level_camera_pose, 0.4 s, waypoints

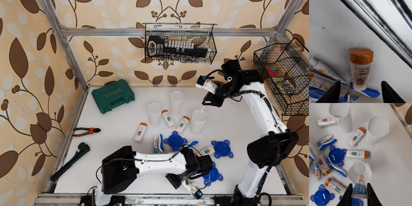R 237 626 513, -46 85 26, 50 1 86, 23. L 97 823 226, -7 99 11, -76 2 -64, 63. Camera 887, -1 78 63, 100 1 0
R559657378454585526550501586023 L524706307493599511424502436063

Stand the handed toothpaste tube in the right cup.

R559657378455585526550500586017 L524706308489598514423500436063
